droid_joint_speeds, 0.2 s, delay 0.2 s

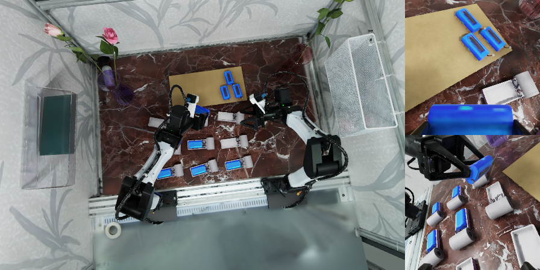R joints 2 103 56 -24 -74 -34, 323 -131 134, 5 96 -26, 79 -20 -58, 74. L joints -28 92 53 -1 16 -11, 367 56 137, 52 -59 -62, -52 -79 33, 68. Camera 108 72 1103, 16 -2 -99, -11 -99 0

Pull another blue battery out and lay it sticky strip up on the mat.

[0.12, 0.09, 0.05, 1.10, 0.09, 1.72, 0.21, 0.20, 0.35, -0.04, 0.84, 0.53, -0.01, 0.42]
